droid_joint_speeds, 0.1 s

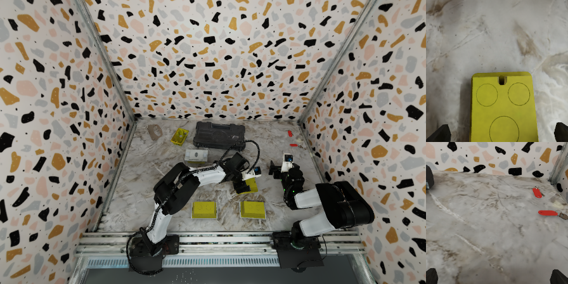R joints 4 88 10 61 12 -2, 350 -311 89, 95 -13 -29, -11 -99 9, 95. L joints -52 117 75 -13 21 27, 262 -120 53, 6 -64 -76, -100 -9 -1, 84. Camera -114 93 882, 61 -5 -79, -4 -100 3

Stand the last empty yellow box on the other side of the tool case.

[0.00, 0.00, 0.00, 0.00, 0.00, 0.00, 0.00, 0.01, -0.01, 0.09, -0.18, 0.08, -0.02, 0.11]
